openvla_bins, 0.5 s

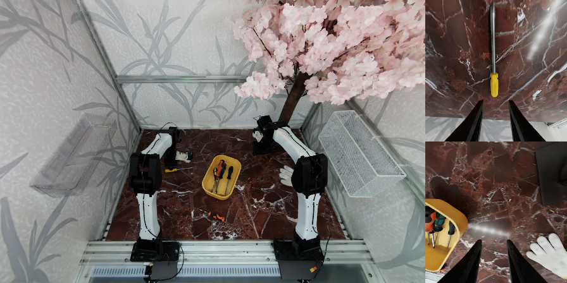R 249 67 957, -13 52 85, 98 -9 20, 39. L -233 134 976, -15 66 74, 16 75 -64, 42. Camera 900, 0 -64 -77

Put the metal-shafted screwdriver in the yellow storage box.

128 128 128 128 128 128 107 126 136 138 130 127 130 138
